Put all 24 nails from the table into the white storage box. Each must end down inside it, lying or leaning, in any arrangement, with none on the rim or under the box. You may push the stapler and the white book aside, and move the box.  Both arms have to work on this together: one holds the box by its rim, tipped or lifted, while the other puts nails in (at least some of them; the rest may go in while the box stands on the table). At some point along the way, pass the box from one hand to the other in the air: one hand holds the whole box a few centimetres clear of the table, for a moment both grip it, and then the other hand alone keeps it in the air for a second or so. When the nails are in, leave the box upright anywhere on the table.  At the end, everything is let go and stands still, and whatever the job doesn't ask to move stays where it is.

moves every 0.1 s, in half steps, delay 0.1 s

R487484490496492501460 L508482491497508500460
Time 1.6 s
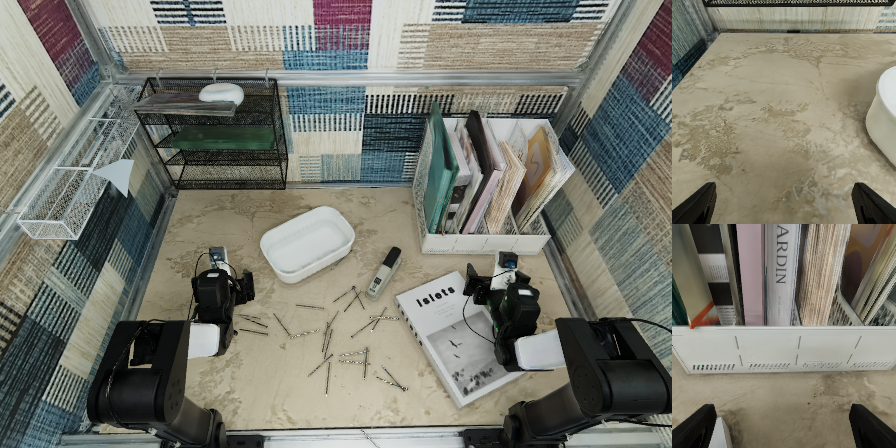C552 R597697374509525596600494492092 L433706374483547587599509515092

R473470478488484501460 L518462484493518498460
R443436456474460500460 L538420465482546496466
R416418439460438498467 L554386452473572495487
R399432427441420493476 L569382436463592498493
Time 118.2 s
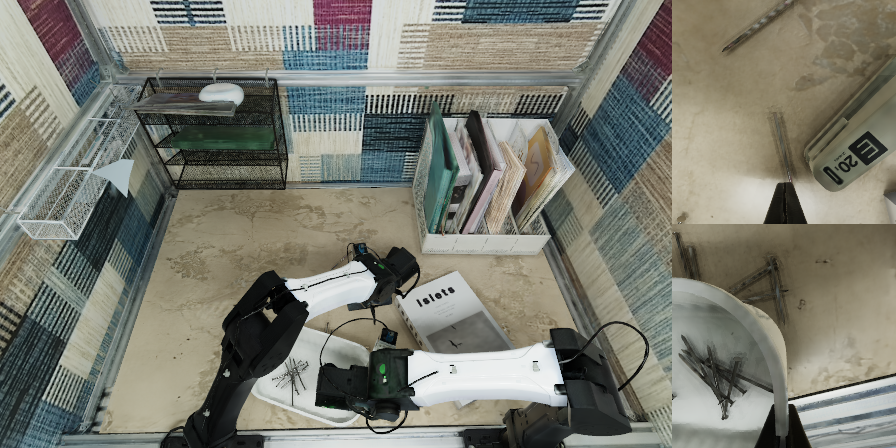C552 R517700301496596528594513468004 L518712362489590543599504516000

L507474492499502493500
L511472494501502492500
L512472496501502492500
L512472496501500492500
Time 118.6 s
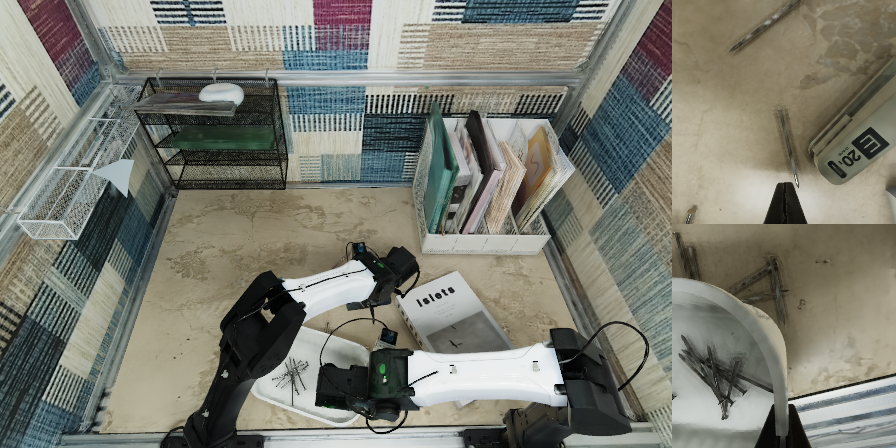C552 R517700301496596528594513468004 L517712361488590542599505516000

L513472497501500492500
L513472497503500490500
L513474500503500490500
L511478504504500492500
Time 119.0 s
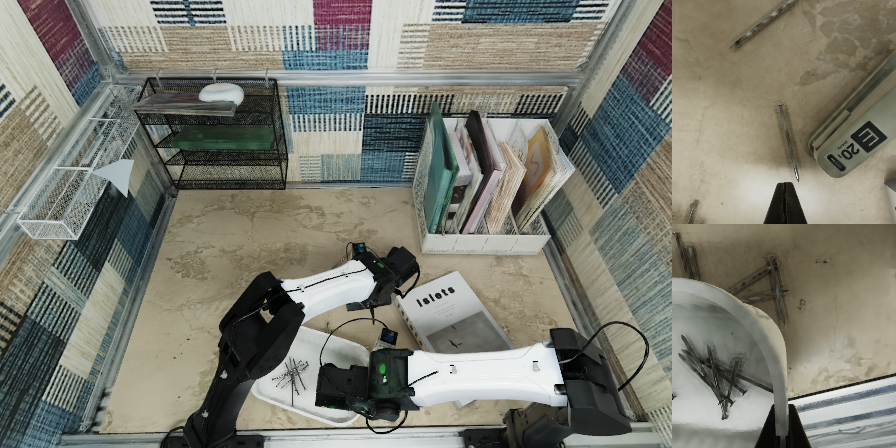C552 R517700301496596528594513468004 L517710360490591541599504516000

L507490505
L505500503
L504502505
L504502505
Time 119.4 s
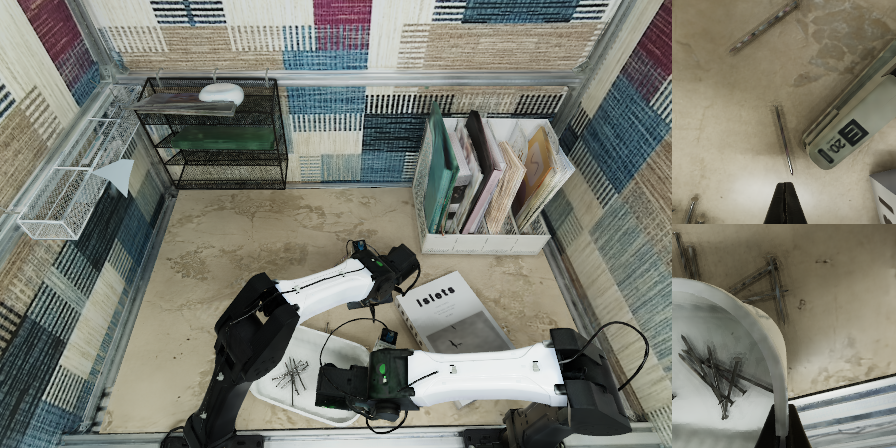C552 R517700301496596528594513468004 L518708360492590542599502516000

L502502503
L501504502
L500504500
L500504500
L497504500
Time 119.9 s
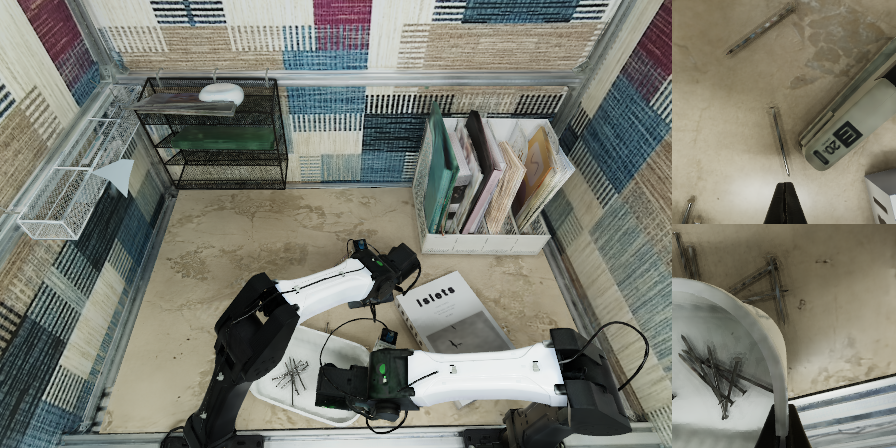C552 R517700301496596528594513468004 L519708361493590543599501516000

L499504498
L497504500
L499504498
L497504500
L497504500
L499504498
L499504498
L503508495498472501517
L510512490498444501517
L507530492500448503513
L490552487498464507500
L469562486496480511500
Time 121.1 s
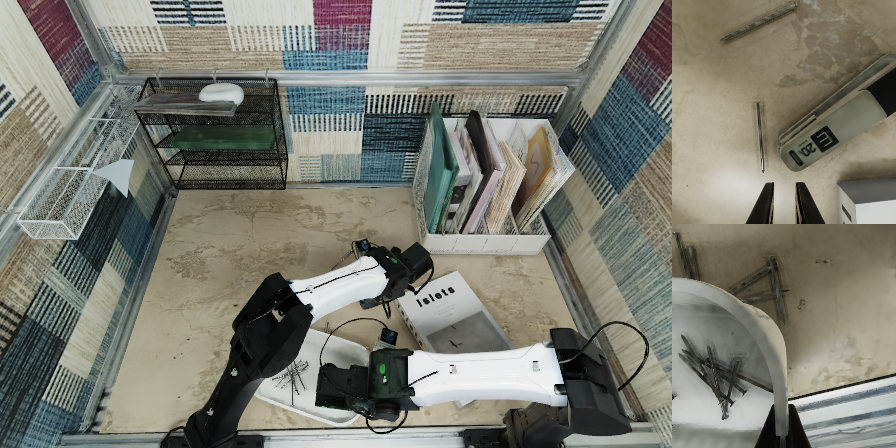C552 R517700301496596528594513468004 L524709361489590542594496533015

L471562492499488511500
L476558499500492510500
L482554504501494507500
L485546504501496507500
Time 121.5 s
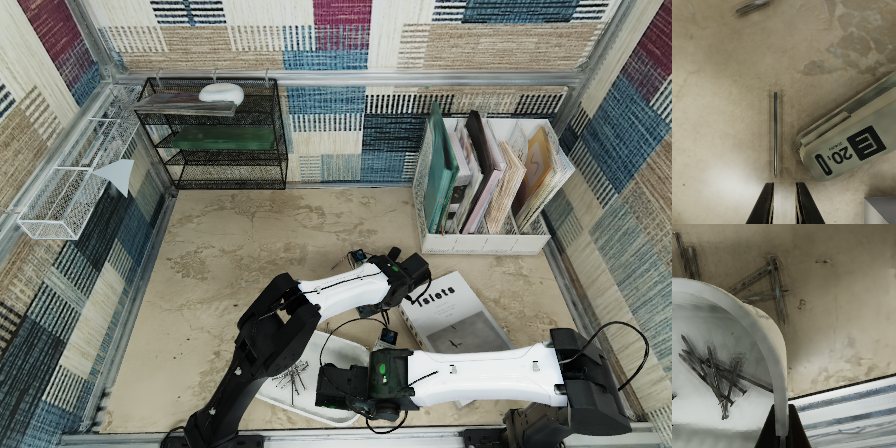C552 R517700301496596528594513468004 L522715359485591539592499538015

L485540504501498507500
L484540502501498507500
L483540501499498508500
L483540501499498508500
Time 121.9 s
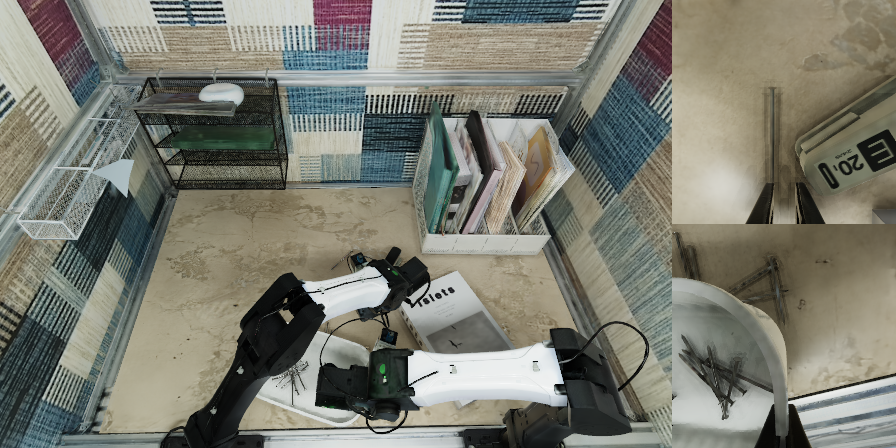C552 R517700301496596528594513468004 L522719359486591540592498539015

L483540501499498508500
L482534499499498508500
L480530498499498508500
L479530496497498510484
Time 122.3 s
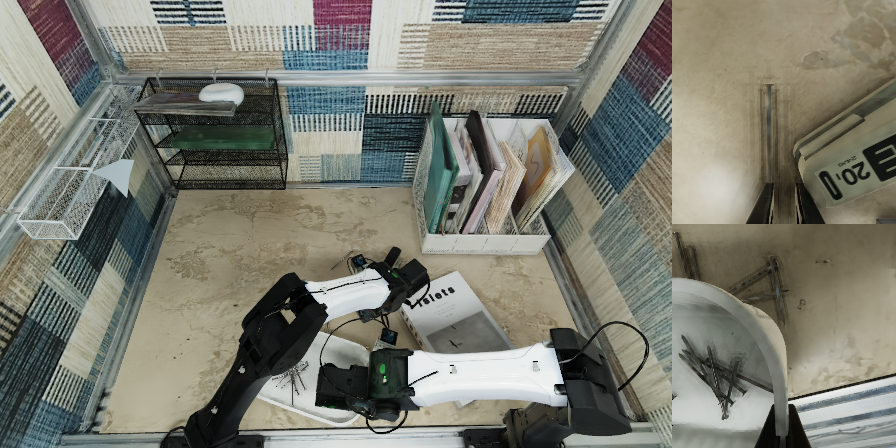C552 R517700301496596528594513468004 L522721360486590540592497539015

L478530495496498511484
L479530493496500511495
L481528495496500511500
L482528494496500511500
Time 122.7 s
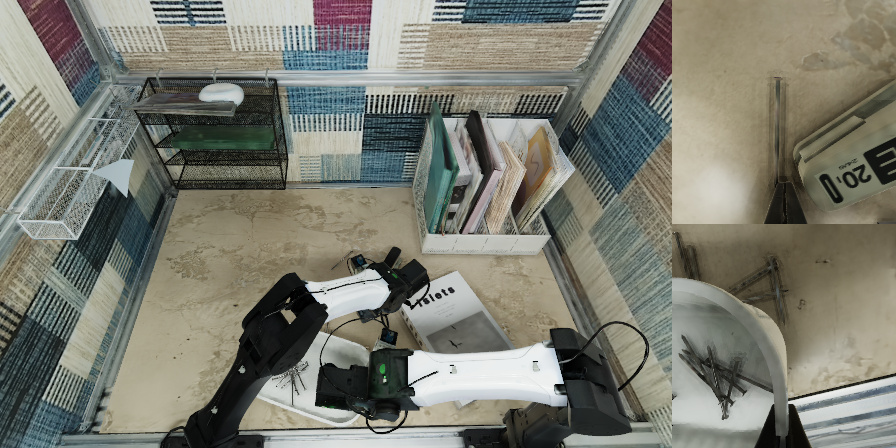C552 R517700301496596528594513468004 L522721360486590541592497539000

L484528492495500509500
L485526491495500507500
L485526491495500507500
L485528491495500507500
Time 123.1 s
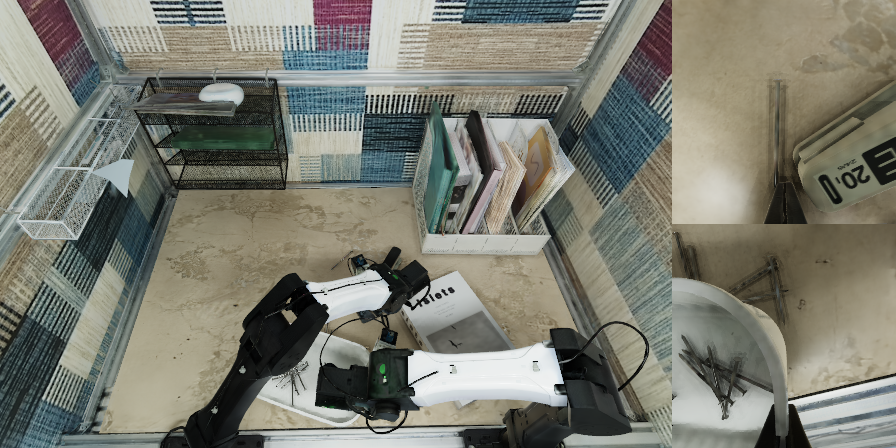C552 R517700301496596528594513468004 L522721360485589543592497539000

L485528491492500506500
L485528491491498505500
L485528491491498505500
L485528491491498505500
L485528491491498505500
L485492491491498505500
L485458491491500505500
L485420491491500505500
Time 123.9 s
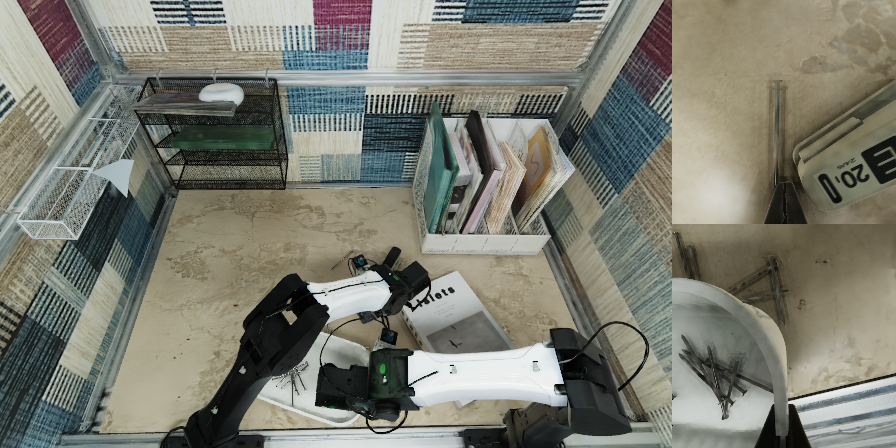C552 R517700301496596528594513468004 L522721360484589543592499539000

L495382497
L500402500
L498434497
L491462492
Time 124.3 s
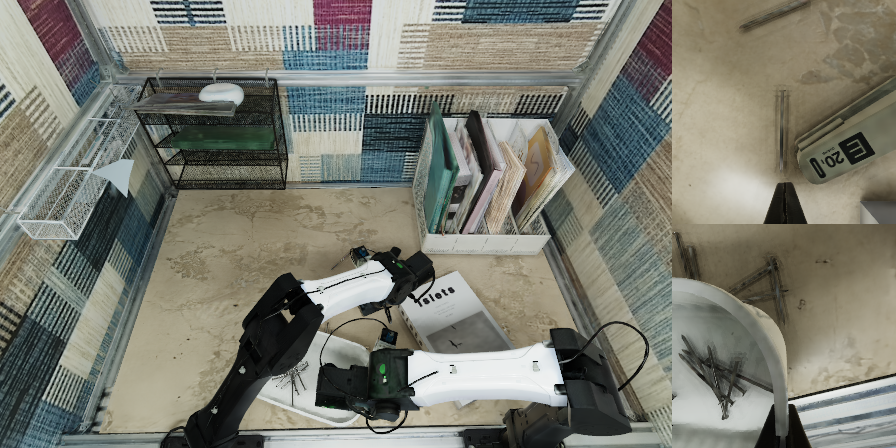C552 R517700301496596528594513468004 L521712360481590540592502539000

L496466495
L499466498
L500464497501500494500
L500466497501500494500
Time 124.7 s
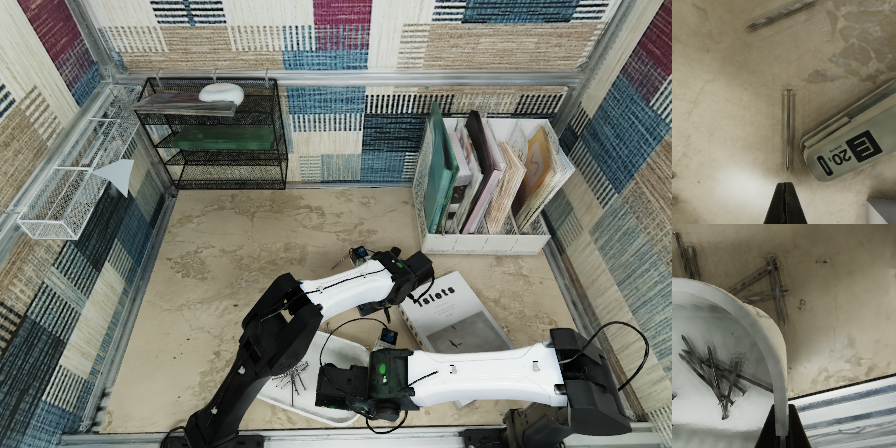C552 R517700301496596528594513468004 L520712359480590539592504539000

L502464499501500494500
L503464500502500493500
L504468502502500493500
L507474505502500493500
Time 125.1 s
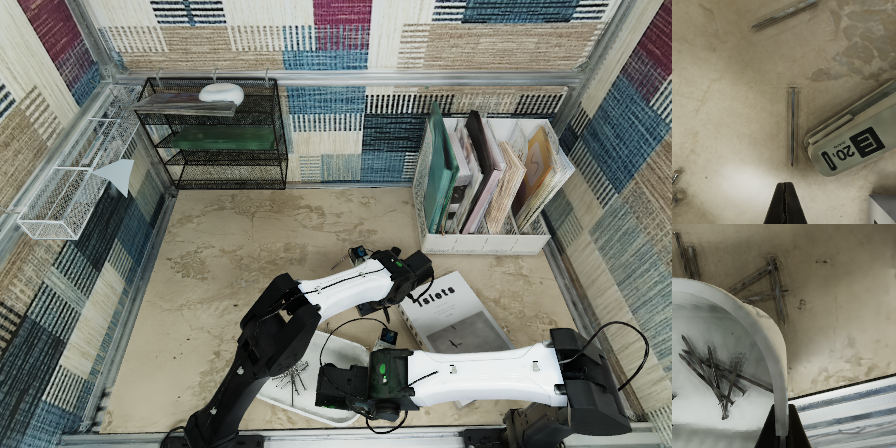C552 R517700301496596528594513468004 L520710359480590539592504539000

L504486505
L502498503
hold
hold
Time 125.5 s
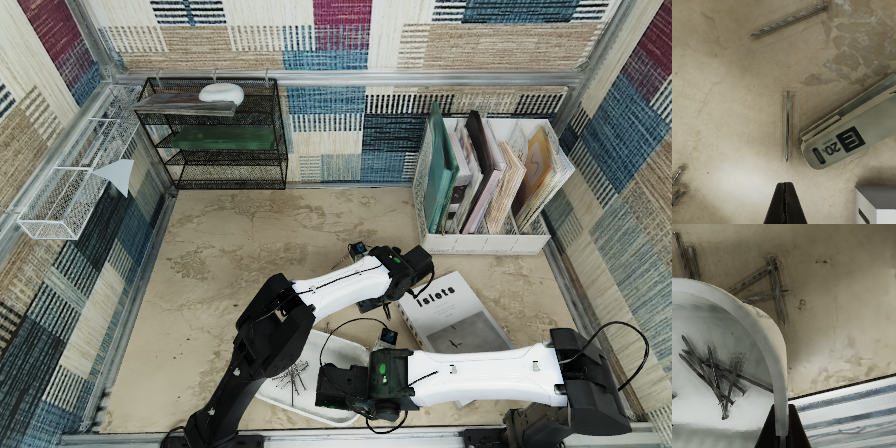C552 R517700301496596528594513468004 L520707359482590539592501539000

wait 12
L497488510500500500521
L494472518500500500521
L487460535497506500516
L479454547494514499500
L473490549482538499500
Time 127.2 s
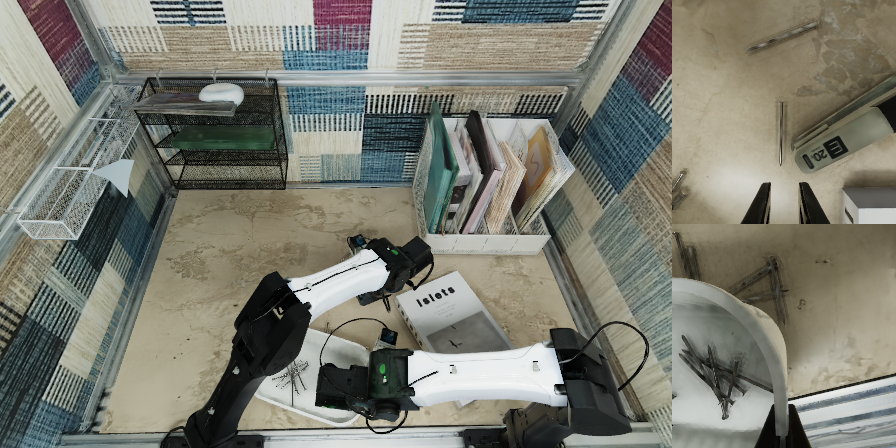C552 R517700301496596528594513469004 L520703363484590540592499539019

L473524547473560498500
L485556532468574498500
L498574520466580496500
L512566506476562496500
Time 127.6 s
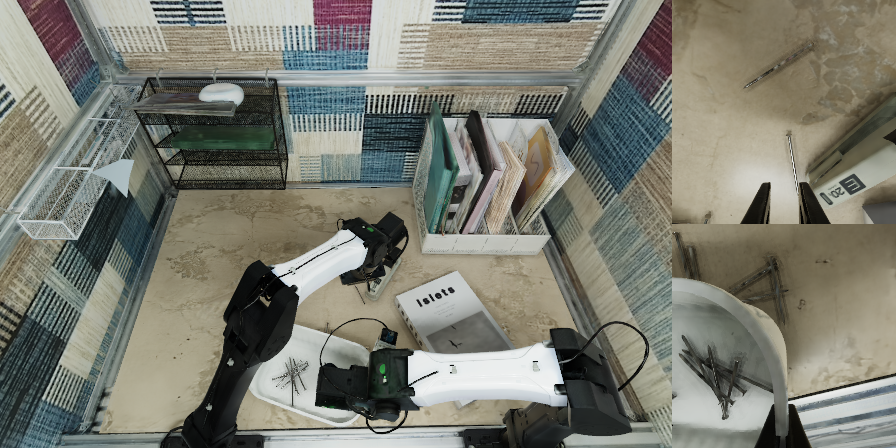C552 R517700301496596528594513468004 L513705372492595531598502518020

L517562499485542497500
L520556490490526500500
L514546492493516501500
L511536494496510501500
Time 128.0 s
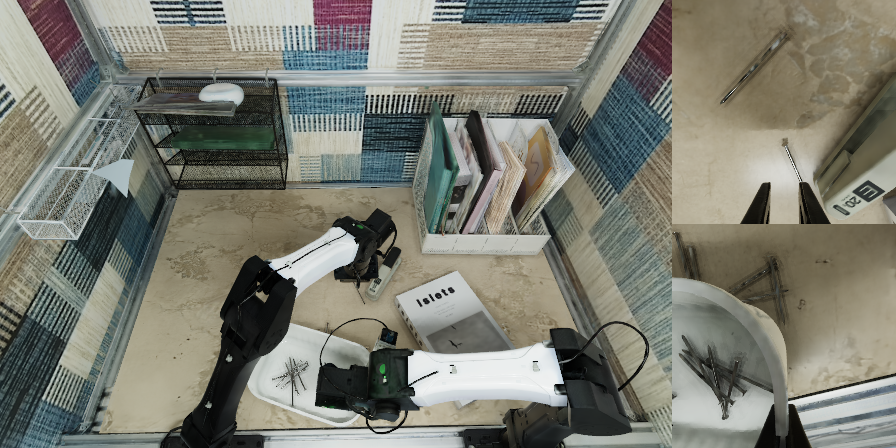C552 R517700301496596528594513468004 L514710373500597526600500499020

L508530494496506501500
L507530492496504501500
L505528491496504501500
L504526492
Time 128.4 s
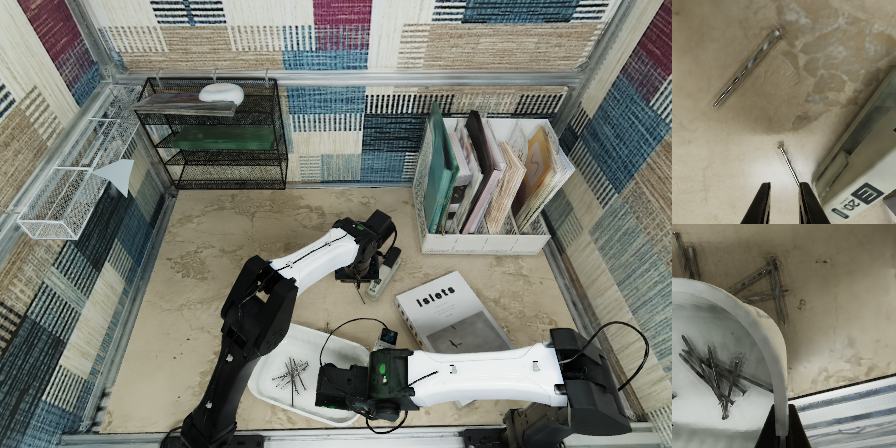C552 R517700301496596528594513469004 L514711373501597526600499497020

L503520495
L503508498
hold
hold
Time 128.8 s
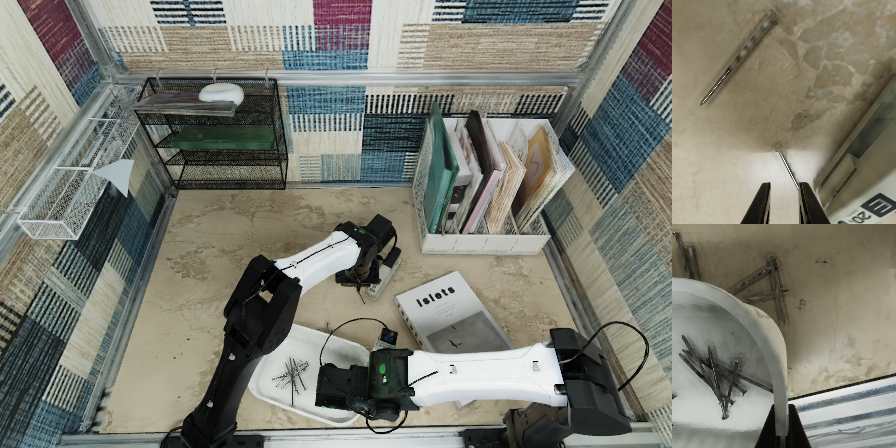C552 R517700301496596528594513468004 L515714372501597524600500495020

hold
hold
L503510498
L506524495
L506532495
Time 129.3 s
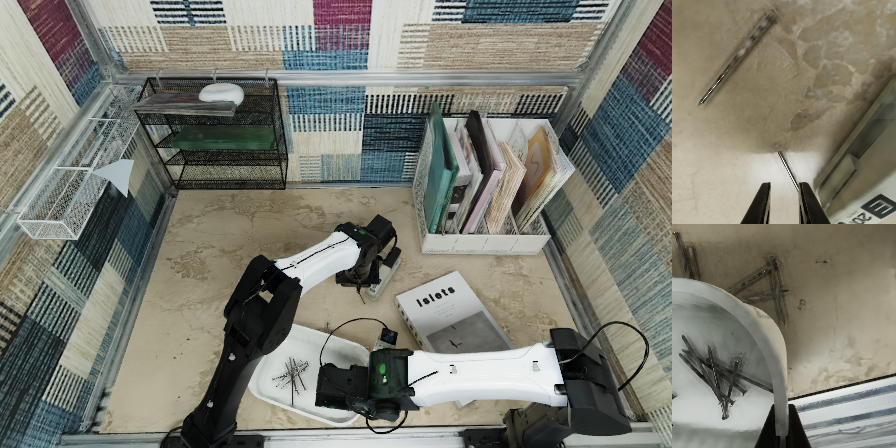C552 R517700301496596528594513469004 L515715372501597524600500495020

L504532499
L502530503
L502526506
L501524504
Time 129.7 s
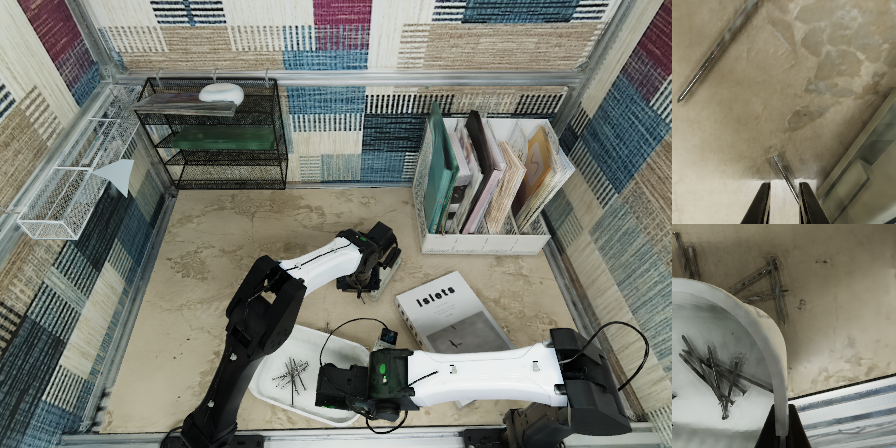C552 R517700301496596528594513469004 L515719370501597523600500494020

L501524504
L500524503
L501524504
L501526504
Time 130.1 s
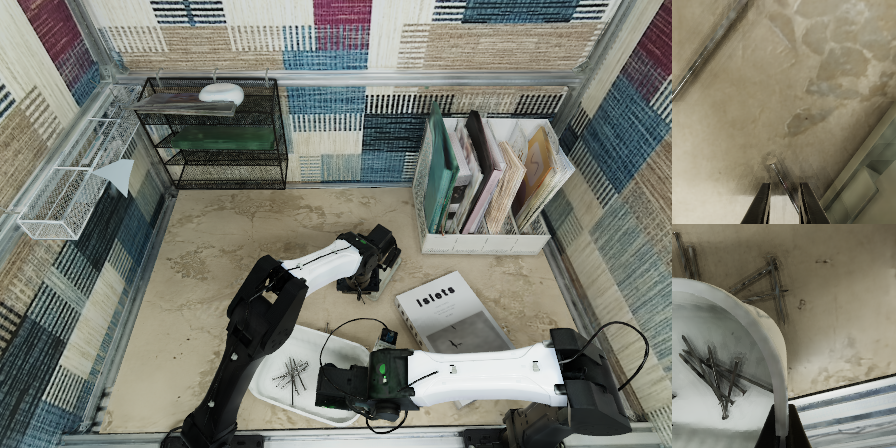C552 R517700301496596528594513469004 L516721371501597524600500494020

L500526503
L498526501498496501479
L497526502498496501479
L497526500498496501492
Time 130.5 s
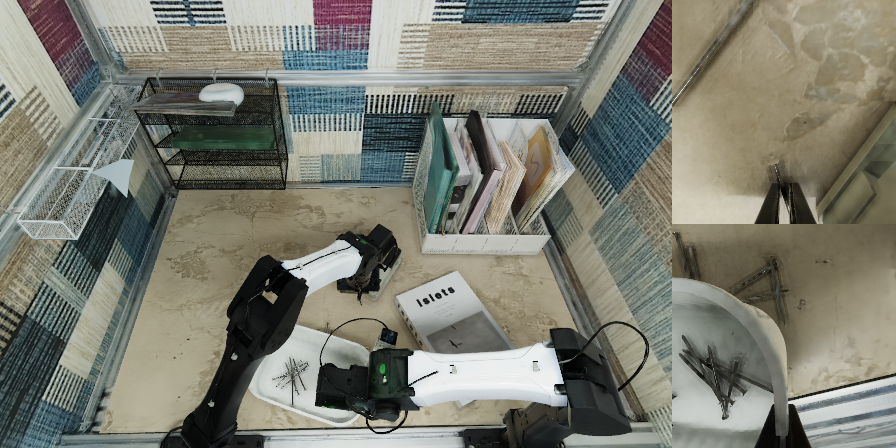C552 R517700301496596528594513469004 L516721371501597525600500494005

L499526498
L499526498
L498526497
L498526497
L498526497
L498526497
L498526497
L498526497
L498526497
L498526497
L498526497
L498492497
L498456497
L498418497
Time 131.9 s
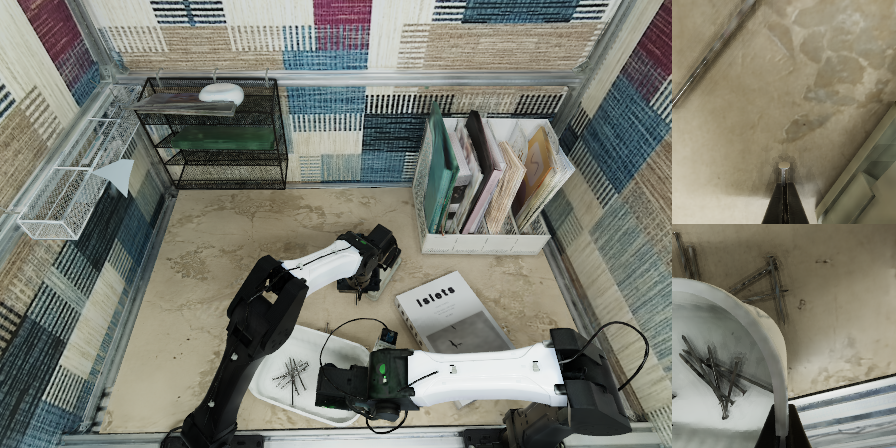C552 R517700301496596528594513469004 L516721372502597526600500494001

L500382500
L500406500
L492446493
L487474487
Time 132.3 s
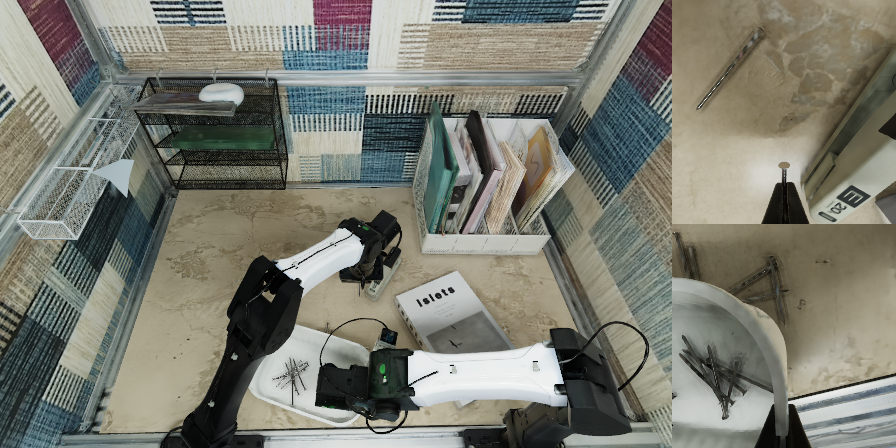C552 R517700301496596528594513469004 L517711373502597525600500495001

L490476490
L493472495
L496472495
L496472495
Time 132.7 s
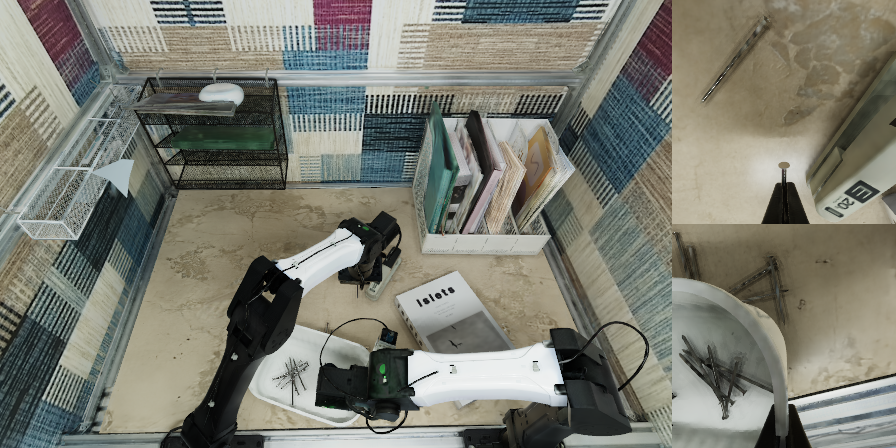C552 R517700301496596528594513469004 L516712372500597523600501495002

L495472497
L496472498
L499472498
L501474502
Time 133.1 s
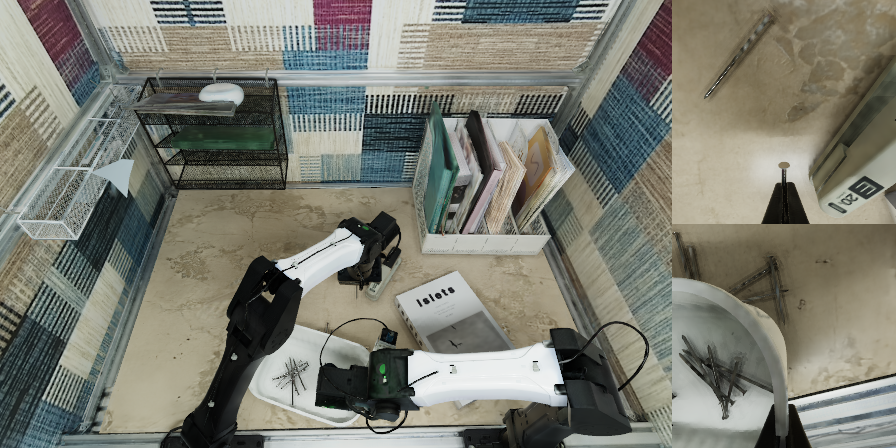C552 R517700301496596528594513469004 L515711371499597522600502495002

L502482503
L502494503
hold
L502502503
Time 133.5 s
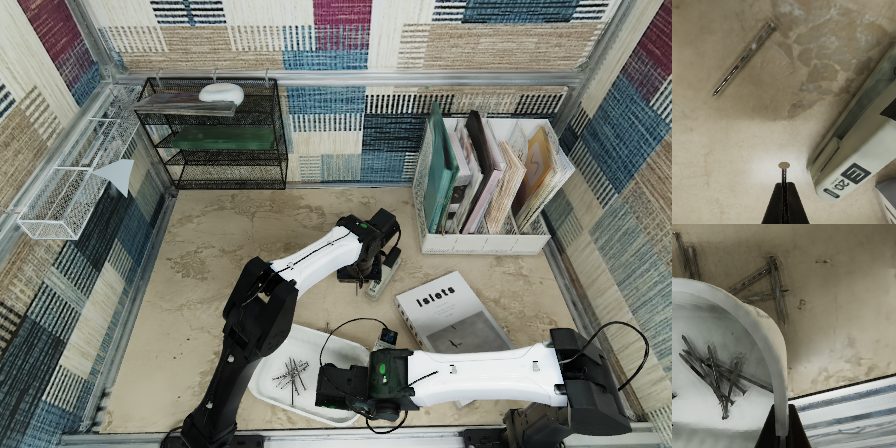C552 R517700301496596528594513469004 L516708371501597524600500496002

L502502503
L502502503
L501502504
L501502504
L501502504
L501502504
L501502504
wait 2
L500504503
hold
L500504500
L499506498
L499506498
L488488484498502501499
L480472468
L456434431494512502499
L438390399490522500499
L429356378487536500499
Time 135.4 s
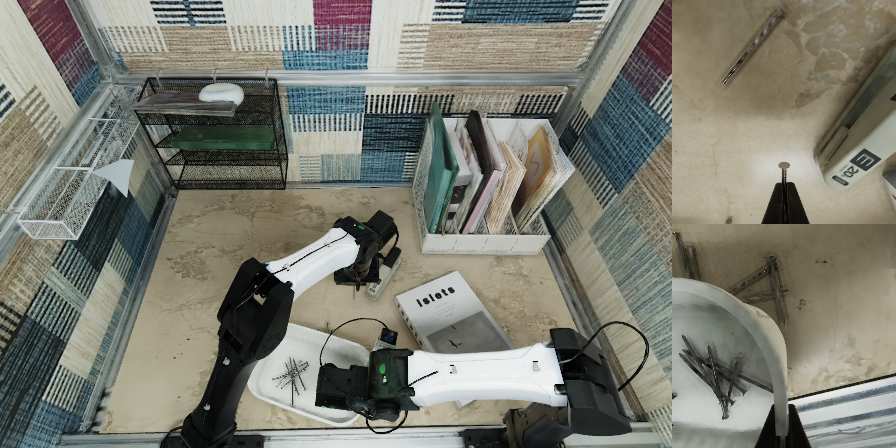C552 R517700301496596528594513469004 L512705367500597522600502494002

L425348366482544499499
L416382347475550504499
L405418331469554512499
L395468318465556517499
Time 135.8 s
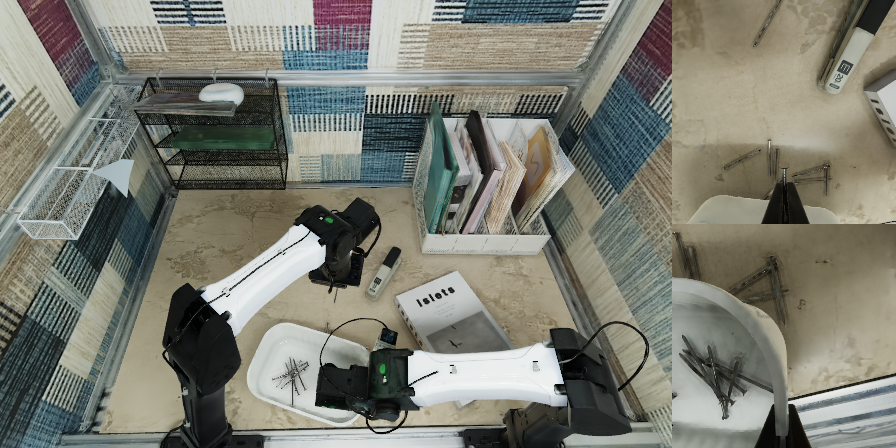C552 R517700301496596528594513469004 L504682353507597522598498479002

L394498314467556516499
L405556338470552513499
L424598364476546511499
L449624406482536506499
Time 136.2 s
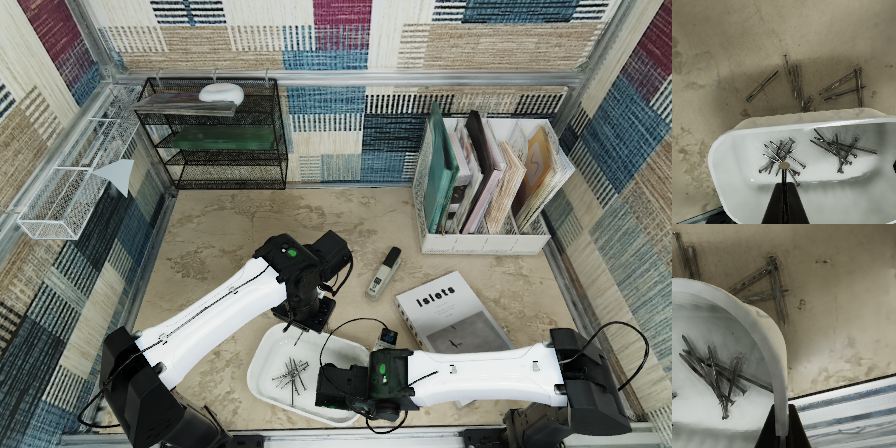C552 R517700301496596528594513469004 L486681325501600506588502453002

L473628437488526501499
L494592467497516492499
L505562481501508489499
L512528493503506488516
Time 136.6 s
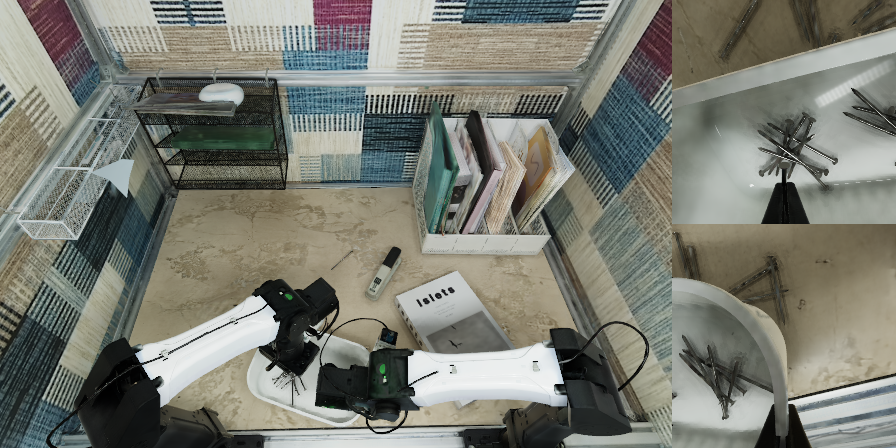C552 R517700301496596528594513469004 L478700314495600498582503443002

L511512494503504490516
L510486503499504493512
L506466508
L513420533502504493500
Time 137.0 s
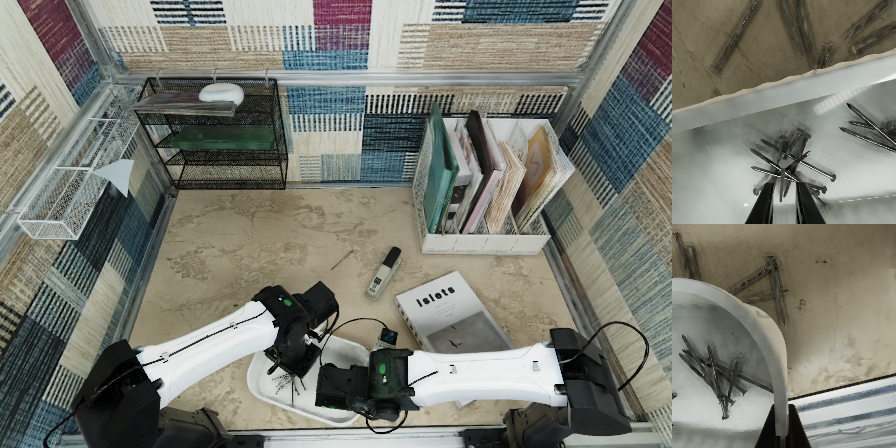C552 R517700301496596528594513469004 L480701315499600501581501442016

L519384554505506491500
L524392585508508491500
L524420605508510491500
L527470621507514492500
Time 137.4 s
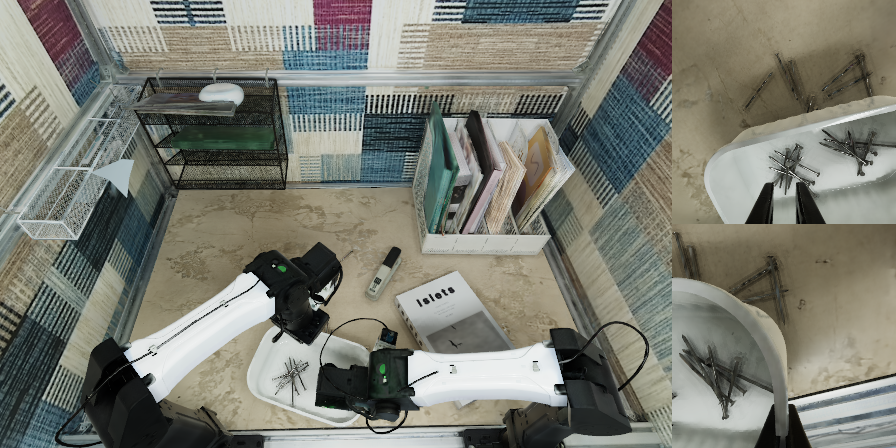C552 R517700301496596528594513469004 L486683329508599511581500441016

L535502635510516490500
L546530642516518485500
L556546649521520478500
L560564651524520476500
